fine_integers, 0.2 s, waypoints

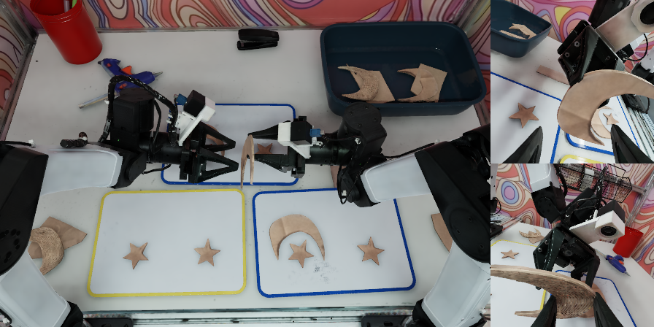R 310 -17 146, 8 100 -3, 96 -7 28, 36. L 308 30 116, -1 -98 -20, -90 -8 44, 67. Camera -11 -3 718, 45 0 -89, -1 -100 -1
30998,-1748,14556,-11476,-14100,-14530,3611,30769,3038,11612,15625,-9818,7817,6686

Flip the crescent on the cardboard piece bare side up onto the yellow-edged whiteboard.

31001,-1747,14560,-11484,-14097,-14522,2628,30880,2682,11421,15615,-9880,7871,6750
